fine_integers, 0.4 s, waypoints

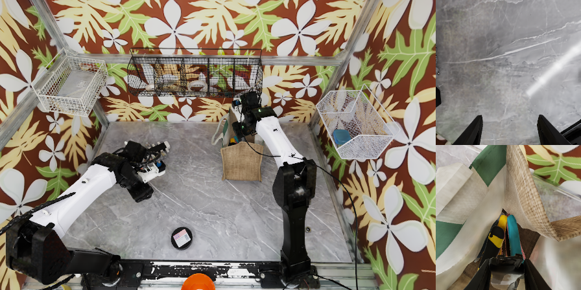R 516 -152 193, 51 16 -84, 41 -91 8, 34. L 258 222 139, 18 -6 -98, -76 -64 -10, 58. Camera -120 -56 886, 63 0 -78, 1 -100 0
51572,-15225,19340,-29024,-6546,-8601,3416,25841,22166,13878,-28094,13195,-2896,5781

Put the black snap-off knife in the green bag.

53353,-14207,15767,-27848,-6801,-9450,3017,25837,22170,13872,-28097,13194,-2877,5830
